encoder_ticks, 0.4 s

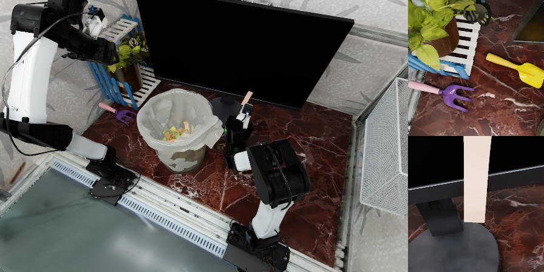R joints 40 101 36 51 29 19, 391 -83 138, 96 17 -20, 13 -97 -20, 48. L joints 12 71 108 -90 1 0, 234 355 379, 59 13 -80, 20 -98 -1, 70. Camera -172 -191 811, 51 25 -82, 43 -90 0
2507,3195,2457,2623,2378,2263,48,2189,2855,3275,1022,2056,2052,70

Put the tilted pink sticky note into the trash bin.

2501,3206,2486,2650,2385,2263,48,2189,2855,3275,1022,2056,2052,70
